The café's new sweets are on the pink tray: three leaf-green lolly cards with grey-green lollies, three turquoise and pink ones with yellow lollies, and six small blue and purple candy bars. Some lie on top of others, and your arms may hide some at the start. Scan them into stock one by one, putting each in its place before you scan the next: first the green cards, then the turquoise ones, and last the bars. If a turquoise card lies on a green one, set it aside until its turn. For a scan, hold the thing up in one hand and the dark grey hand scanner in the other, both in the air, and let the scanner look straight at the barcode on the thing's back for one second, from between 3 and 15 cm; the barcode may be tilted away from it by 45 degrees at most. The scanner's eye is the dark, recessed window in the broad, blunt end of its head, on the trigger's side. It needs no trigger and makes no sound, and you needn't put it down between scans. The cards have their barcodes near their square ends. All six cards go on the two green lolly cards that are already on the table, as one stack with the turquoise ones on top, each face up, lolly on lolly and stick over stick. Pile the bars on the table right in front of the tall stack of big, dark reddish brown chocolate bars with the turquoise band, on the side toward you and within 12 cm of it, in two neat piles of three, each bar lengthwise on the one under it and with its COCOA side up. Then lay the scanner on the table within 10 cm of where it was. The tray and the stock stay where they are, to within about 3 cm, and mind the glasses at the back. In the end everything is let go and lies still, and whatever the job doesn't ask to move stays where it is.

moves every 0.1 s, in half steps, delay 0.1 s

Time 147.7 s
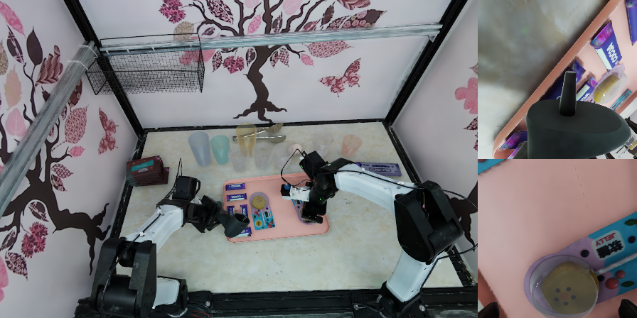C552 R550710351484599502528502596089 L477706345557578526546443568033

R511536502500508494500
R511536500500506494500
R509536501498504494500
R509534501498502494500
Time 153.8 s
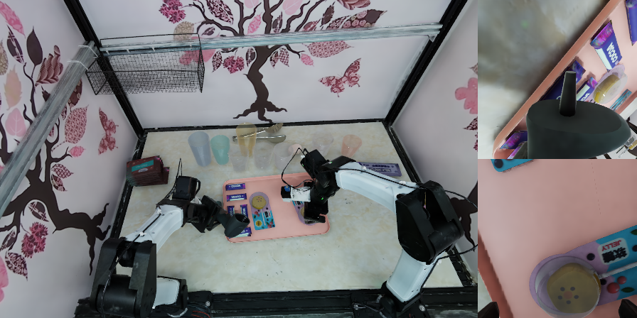C552 R550707350481598499519504598089 L477706345557578526546444568033

R515532511501528480500
R514540509500522483500
R512542508499518486500
R511538506499512487500
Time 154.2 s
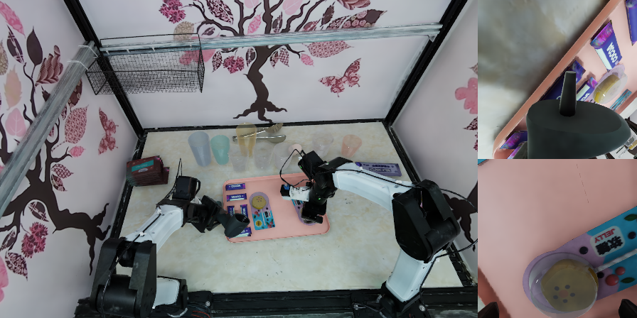C552 R551710351488599502530502595089 L477706345557578526546444568033

R510536503498508490500
R508536499499506492500
R507540497499504492500
R509544495497502493500
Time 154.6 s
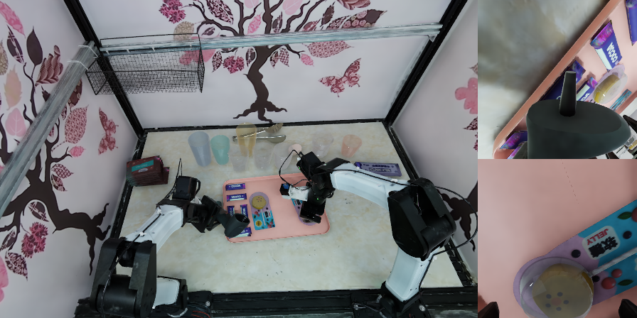C552 R551712352489599503533501594089 L477706345557578526546444568033

R508540493497502493500
R508532493497500493500
R508526493497500493500
R508524493497500493500
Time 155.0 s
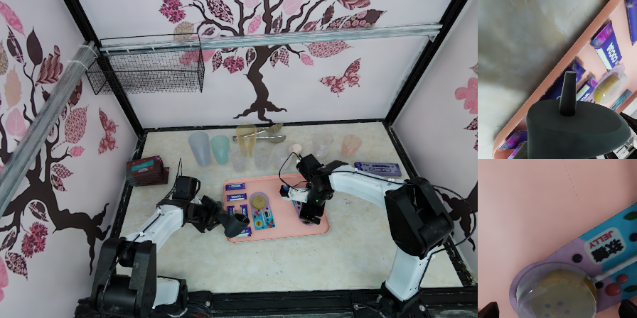C552 R551714352490599503534501594089 L477706345557578526546444568033

R508524493497500493500
R508524493497500493500
R508520493498500494500
R507514495
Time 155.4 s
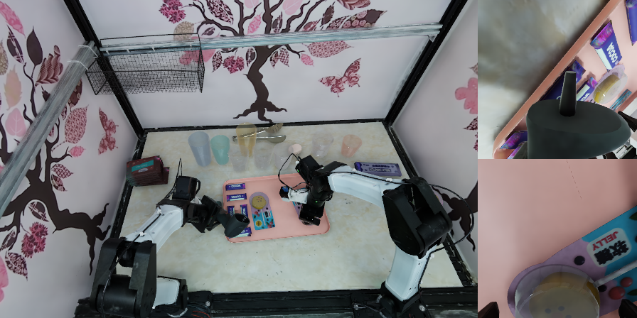C552 R552716351492600502534501594089 L477706345557578526546444568033

R504504499
hold
hold
hold
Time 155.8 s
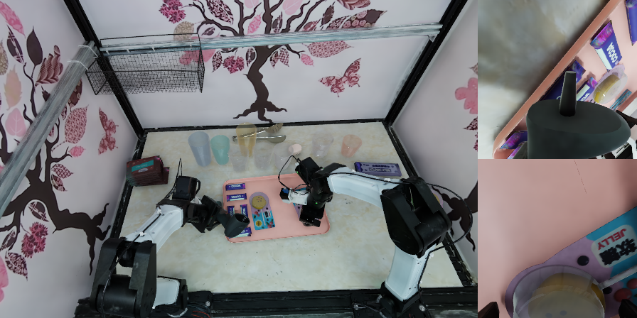C552 R552717351493600502534500594089 L477706345557578526546444568033

hold
R500498500
R500496500
R500496500498500501468
R500496500498500501468
R500496500498500501483
R500496500498500501494
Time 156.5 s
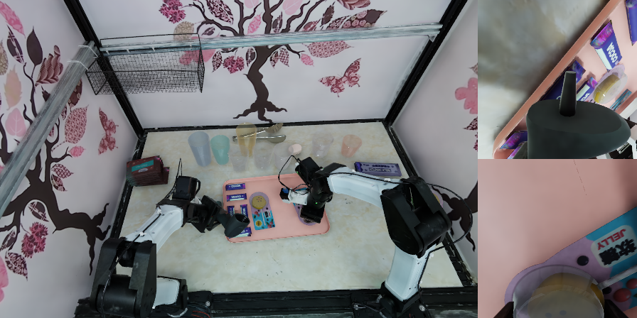C552 R552717351493600502534500594063 L477706345557578526546444568033

R500496500498500501495
R500496500498500501495
R499492498498500501505
R497488499
R497484499
R498480501
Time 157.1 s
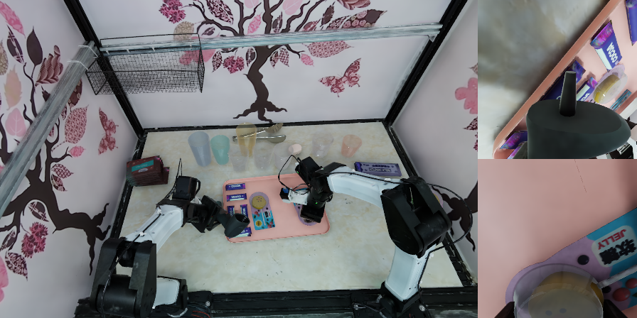C552 R552716351493600501534501594062 L477706345557578526546444568033

R498482501
R496486501
R496488501
R495488504
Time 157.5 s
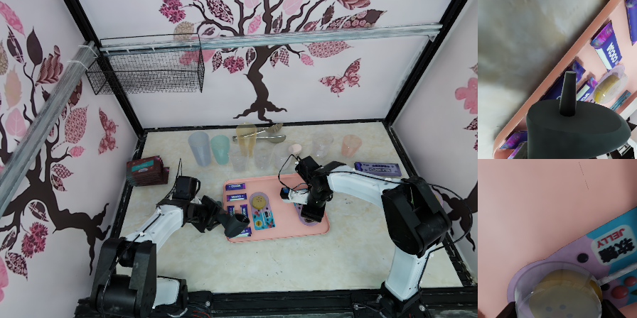C552 R553715351494600500534502594060 L477706345557578526546444568033

R495488504
R495488504
R495488504
R495490504
R497490503
R497492503
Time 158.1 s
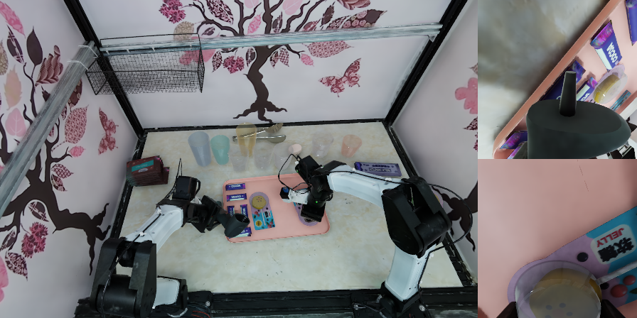C552 R552715351493600501534502594060 L477706345557578526546444568033

R497492503
R497492503
R499496503
hold
hold
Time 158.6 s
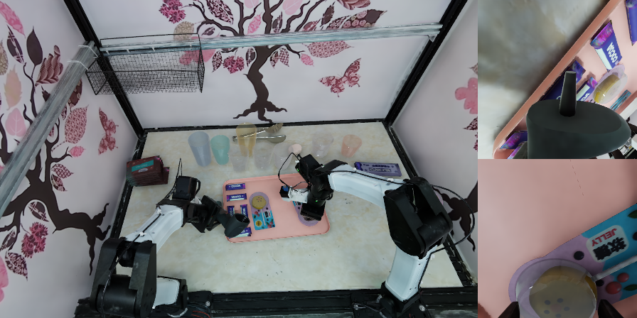C552 R552714351492600502534501594058 L477706345557578526546444568033

R500500500
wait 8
R500500500500500500525
R500500500500500500525
R500502500500500500514
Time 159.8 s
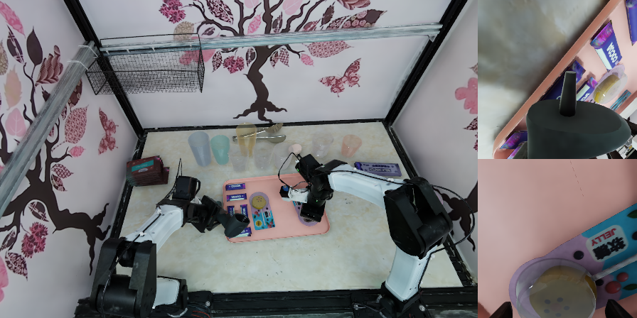C552 R552713351492600502534501594082 L477706345557578526546444568033

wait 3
R500502496506498500500
R501504491511494500500
R504510488514492499500
R504514488518492497500
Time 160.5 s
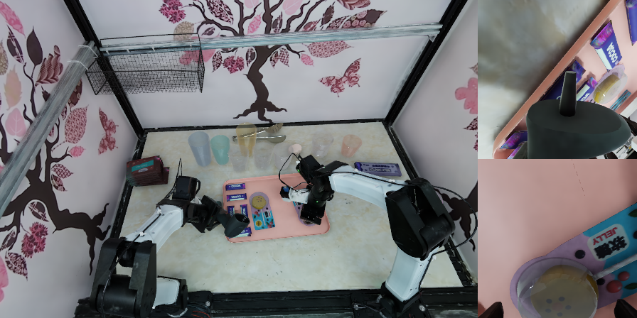C552 R552714350491600504533499594082 L477706345557578526546444568033

R501512497516492496500
R501514504514494497500
R501516508512496498500
R503518503510496498500
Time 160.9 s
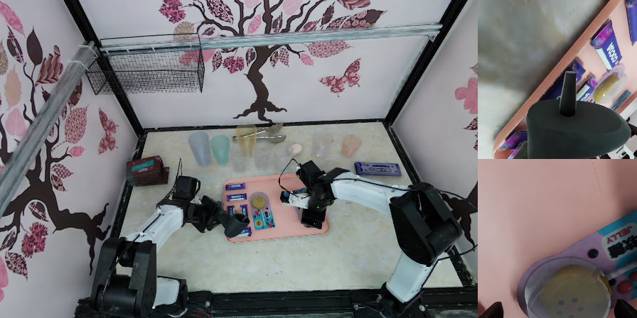C552 R552715349492599508530495595082 L477706345557578526546444568033

R504518500507496497500
R503518503507496497500
R501512504507496497500
R503512501506498498500
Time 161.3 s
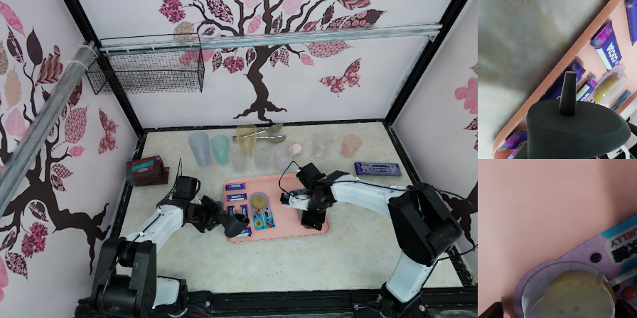C552 R552717349491599510530493595082 L477706345557578526546444568033

R503510501505498496500
R504510500
R504508500
R504508500
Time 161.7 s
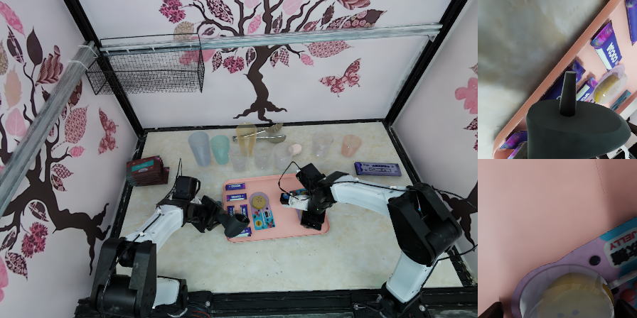C552 R552717349492599511530492595082 L477706345557578526546444568033

R504508499
R504506499
R502504499
R502504499
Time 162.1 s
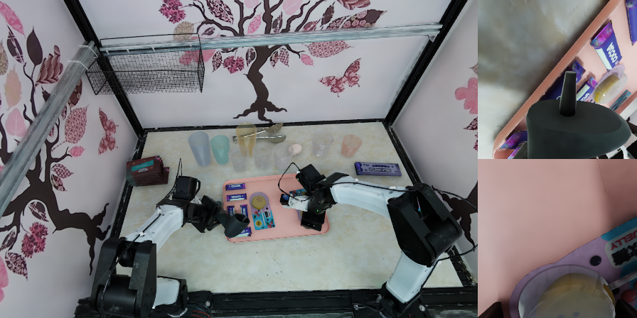C552 R552717349492599512529491595082 L477706345557578526546444568033

R502504499
R502504499
R502504499
R502504499
R502504499
R502504499
R502504499
R502504499
R502504499500500500484
R502504499500500500484
R503502501500500500490
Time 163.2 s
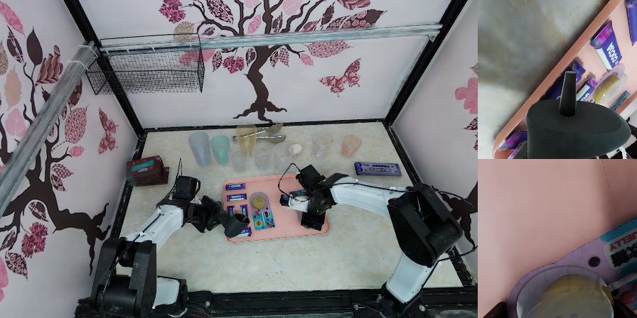C552 R552718348492599511528492596073 L477706345557578526546444568033

R504502505500500500494
R504502505500500500494
R503502503502500499494
R501496502500500500504
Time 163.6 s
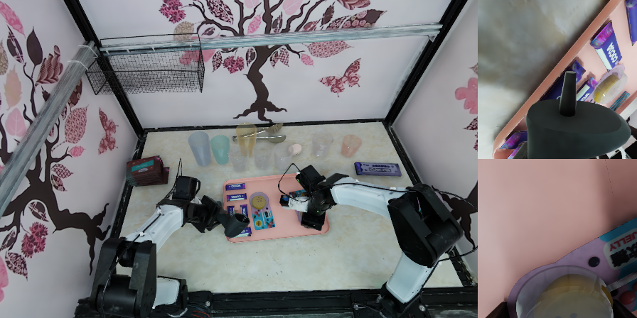C552 R552718348492599511528492596073 L477706345557578526546444568033

R501490502
R503484503
R501478504
R501478504
R501480504
R501480504
R501480502
R501480502
R501480502
R500480504
R495482504
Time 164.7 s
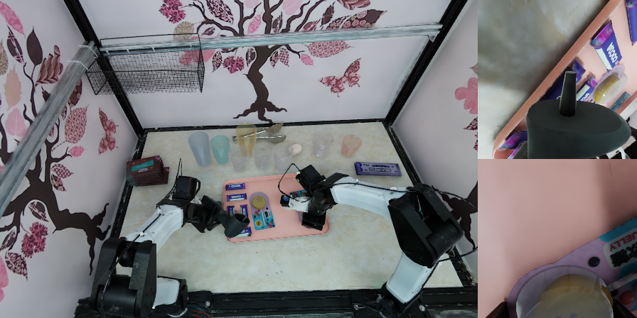C552 R552717348493599511527492596073 L477706345557578526546444568033

R495486504
R496490501
R496496501
hold
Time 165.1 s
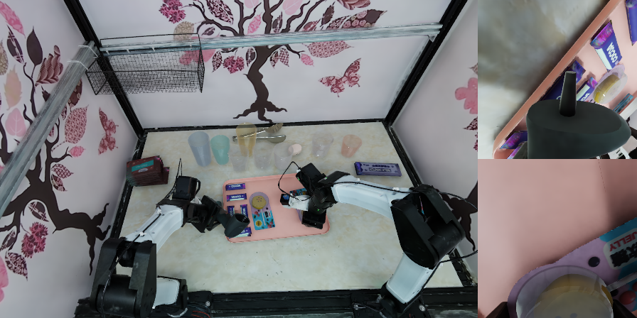C552 R552715348493599511527491596073 L477706345557578526546444568033

hold
hold
hold
hold
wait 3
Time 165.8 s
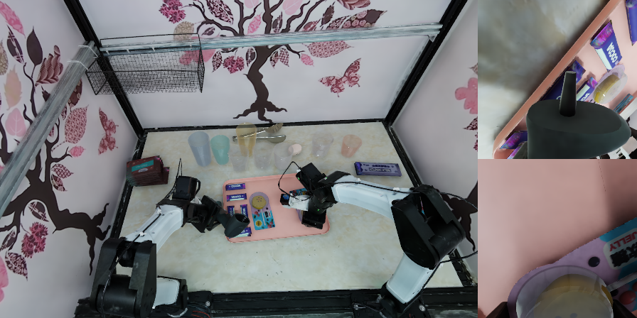C552 R552715348492599511527492596073 L477706345557578526546444568033

R499484503
R499470503
R493454498498494505500
R491446488495488508500
R485454478488478513500
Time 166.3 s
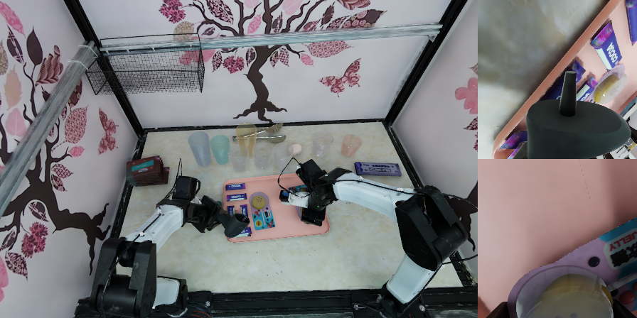C552 R550709350489599513526491596073 L477706345557578526546444568033

R479466468484468519500
R473476463481462522500
R470478460480458527500
R463474461482456531500
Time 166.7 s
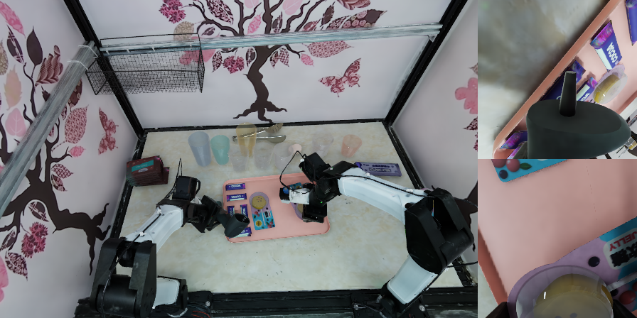C552 R546704347477597504513499599073 L477706345557578526546444568033

R459474462485454532500
R459474460486454536500
R460476458486456536500
R460478458487456537500
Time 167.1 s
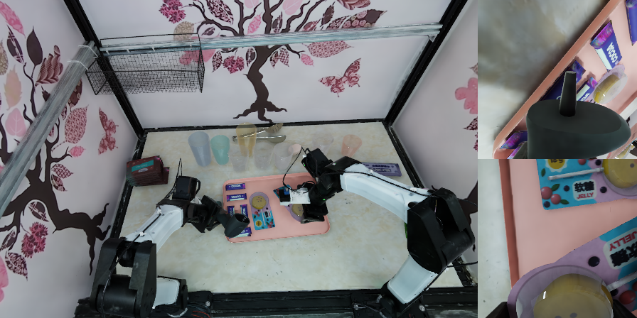C552 R541699344462592494492503600073 L477706345557578526546444568033

R459476460487458539500
R457476461488458541500
R457478461489460543500
R458482458489460543500
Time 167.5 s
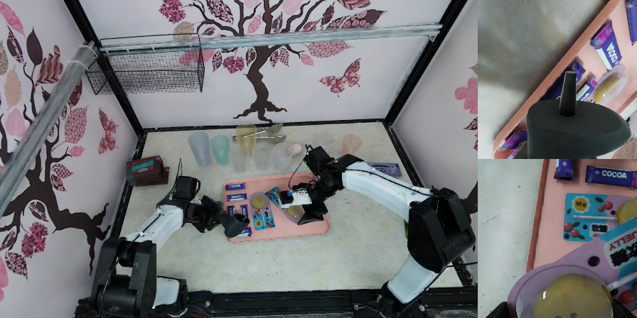C552 R535694341447583484473501596073 L477706345557578526546444568033

R458482458489460543500
R459482460491462544500
R458478463492466546500
R459478462493468548500
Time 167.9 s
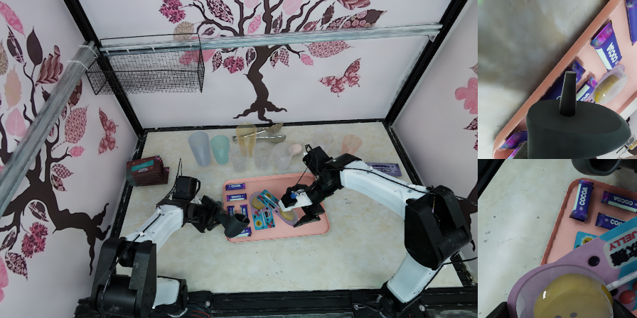C552 R530690337435572474457493590073 L477706345557578526546444568033

R458478463494468550500
R463484465493472543500
R466488468494476539500
R477494475491484527500
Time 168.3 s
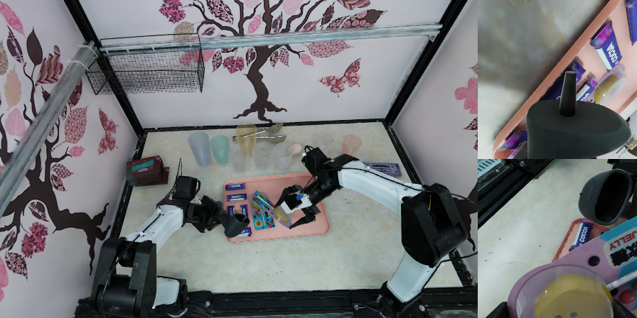C552 R525686334426558466448482584073 L477706345557578526546444568033

R485500478489490517500
R490508480488494509500
R493512483488494507500
R493514483487496505500
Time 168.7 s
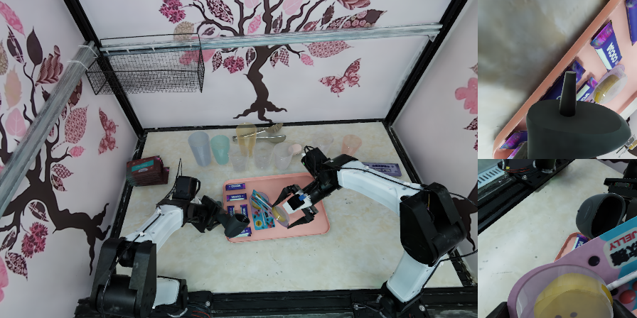C552 R524684334423554465447477582073 L477706345557578526546444568033

R495514483486496503500
R496512484487498501500
R499508486491498499500
R500506489494498500500
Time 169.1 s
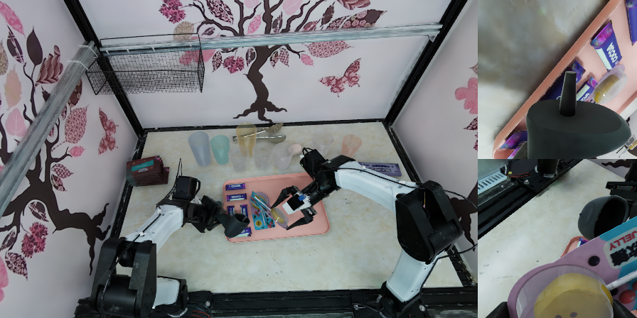C552 R523686332423551462446480582073 L477706345557578526546444568033

R502504493
R503504497
hold
hold
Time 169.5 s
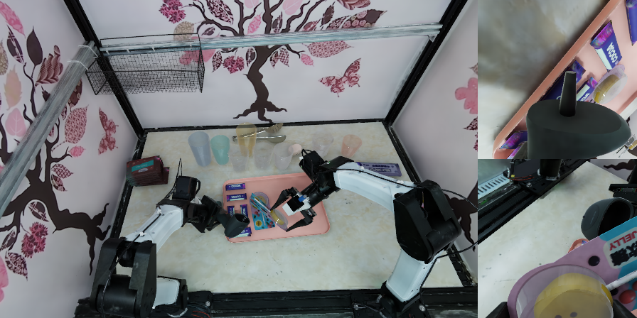C552 R523686332423550461446480582073 L477706345557578526546444568033

hold
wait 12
R504500500495506493500
R510500503489512489500
R519500504480522482500
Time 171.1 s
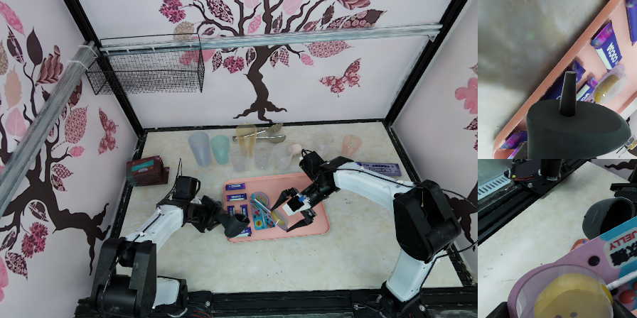C552 R523686332423550461446482582073 L477706345557578526546444568033

R527500504473530476500
R534498506471536470500
R539490511473538470500
R537488511472538468500
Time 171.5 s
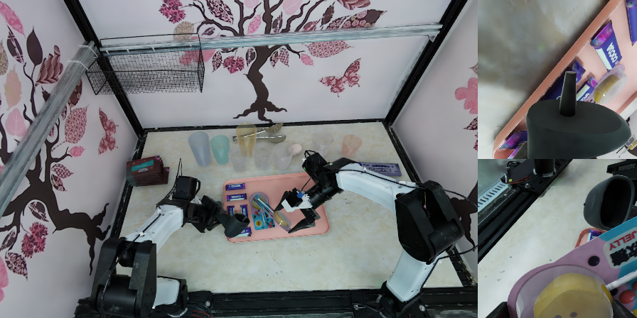C552 R526687332423553463457501590073 L477706345557578526546444568033

R538492509470538467500
R540498508467540466500
R541498506467540466500
R542496507469540465500
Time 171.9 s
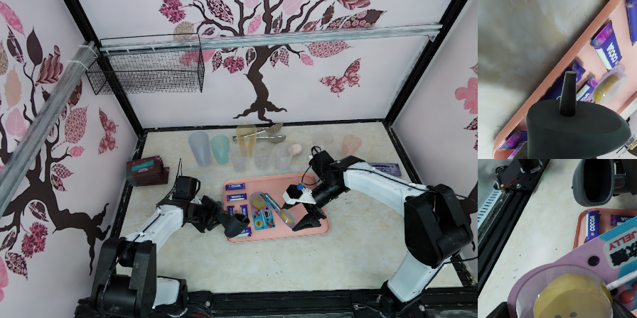C552 R531687333425557467475522594073 L477706345557578526546444568033

R541496506469540465500
R541496506469540465500
R542494507469540465500
R542492509472540466500
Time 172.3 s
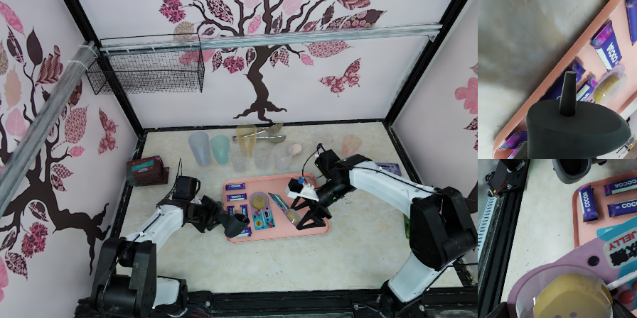C552 R536688333429563469496542591073 L477706345557578526546444568033

R540490510472538466500
R539486513474538467500
R540484514474538467500
R540486514474540465500
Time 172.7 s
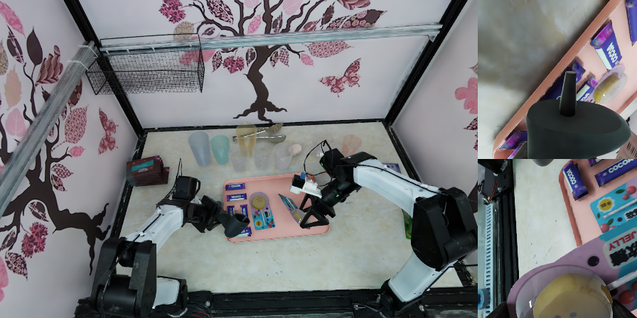C552 R540688334433567469519556581073 L477706345557578526546444568033

R541488512474538465500
R541488512474538465500
R543490511474538465500
R543492511471538464500
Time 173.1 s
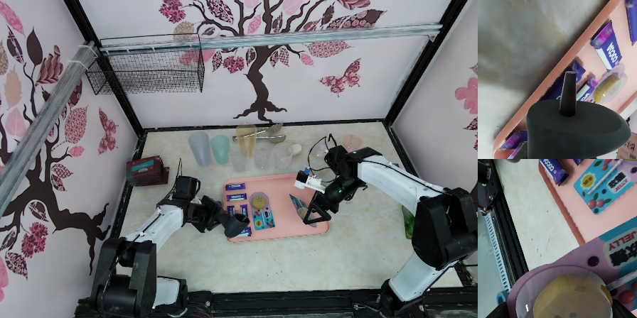C552 R545687335437572470541563566073 L477706345557578526546444568033

R542496509471538464500
R542498509468538463500
R544502509468538463500
R545502510469540465500
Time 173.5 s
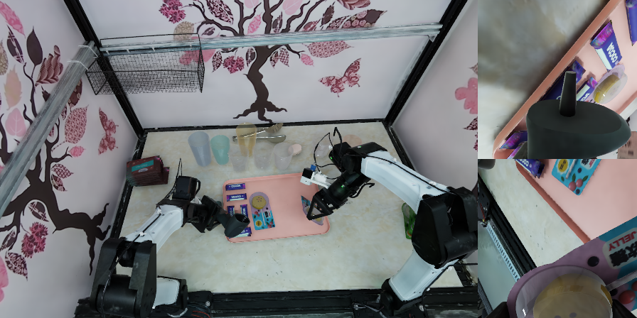C552 R550686336442576469560565547073 L477706345557578526546444568033

R547500510471540464500
R549498509474544465500
R549498509478544466500
R550498508481546467500
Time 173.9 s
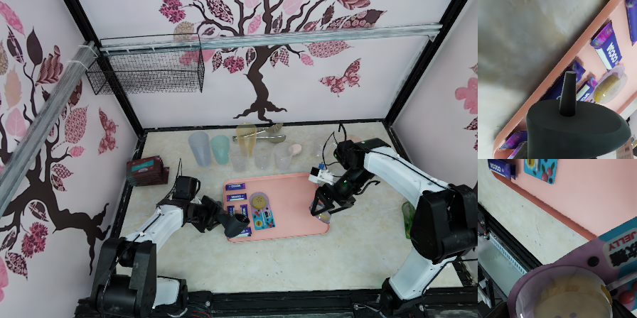C552 R555686337446578468576561523073 L477706345557578526546444568033

R551496510482548466500
R553494509482548466500
R552492508485548467500
R554488507487548466500
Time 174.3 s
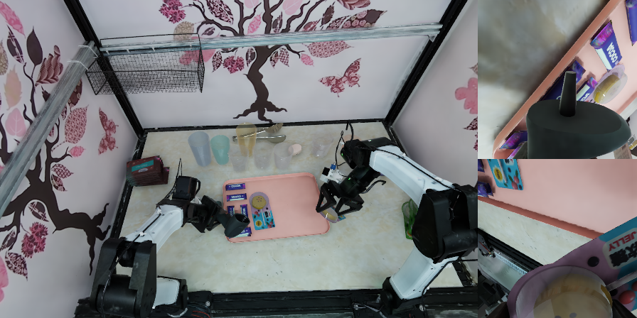C552 R561688338450581470586552497073 L477706345557578526546444568033

R554486507489548466500
R554488507487548466500
R554488507487548466500
R554488507487550466500
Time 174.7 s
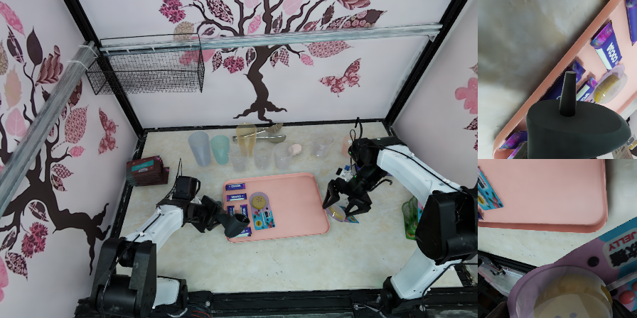C552 R567688339454585473588539473073 L477706345557578526546444568033

R555486509489550466500
R556484511489548466500
R556484511488548464500
R556484511488548464500
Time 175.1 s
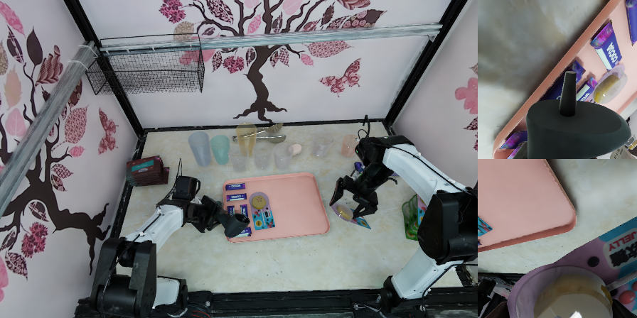C552 R573687340459588475583525450073 L477706345557578526546444568033

R557488508486550465500
R558488505486550465500
R559490507484550463500
R559490507484550463500
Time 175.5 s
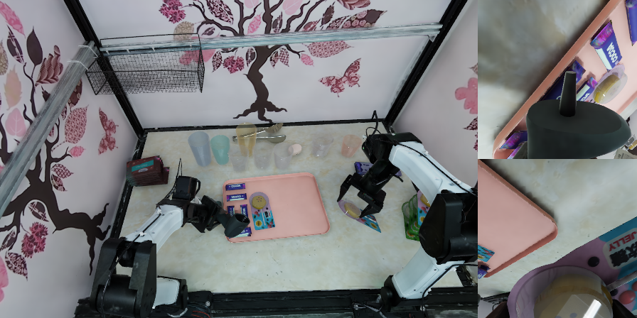C552 R579686341465591477571510430073 L477706345557578526546444568033

R560492506484550463500
R567496506484550465500
R571496507484552465500
R576496509489552466500
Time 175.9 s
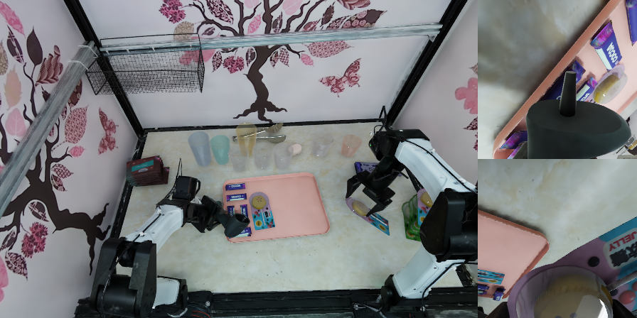C552 R586686343470593477552496415073 L477706345557578526546444568033

R578496508491552467500
R580494507491552467500
R581494509491552467500
R582492511493552466500
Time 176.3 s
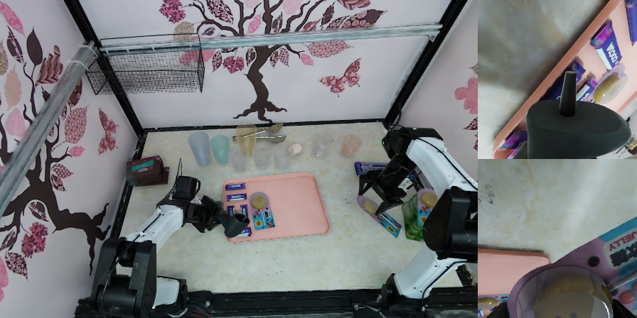C552 R596685344474595480527488405073 L477706345557578526546444568033

R580494507491552465500
R580494507491552465500
R582494507491554465500
R582494507491552467500
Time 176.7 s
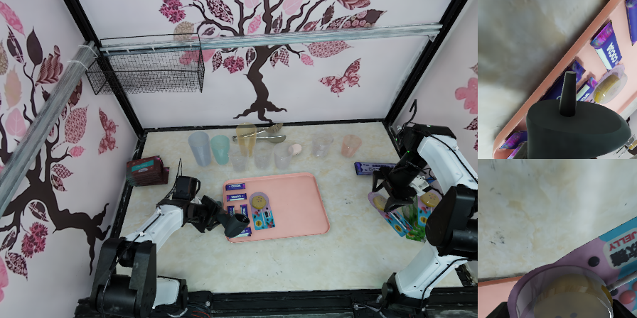C552 R605685346479596483501482402073 L477706345557578526546444568033

R579492504491548467500
R565492502493538471500
R558492499494530474500
R551492497493524477500
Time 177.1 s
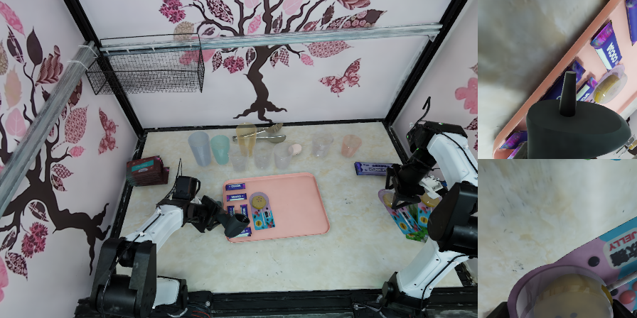C552 R612685348484597484479481404073 L477706345557578526546444568033

R549492498494522479500
R547492499495518481500
R543494496495516481500
R543492496496514480500
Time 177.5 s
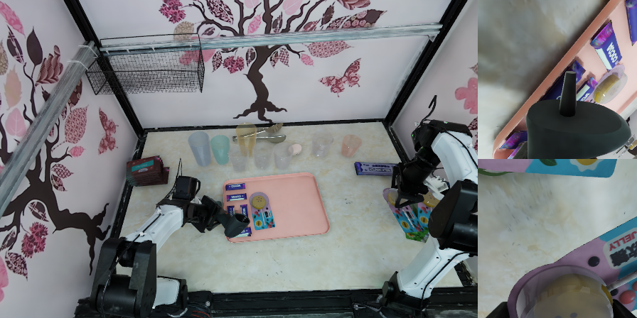C552 R616685348486598484470480407073 L477706345557578526546444568033

R543492496496514480500
R542492497497512482500
R535492497495510483500
R530494495496506484500
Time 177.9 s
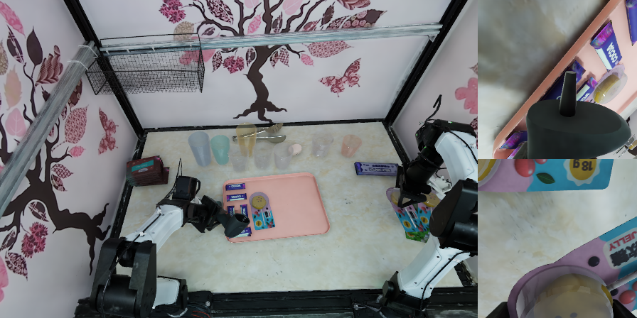C552 R619685348487598484464481409073 L477706345557578526546444568033

R526494494496504484500
R525492492497502486500
R525492492497502486500
R521492494498502488500
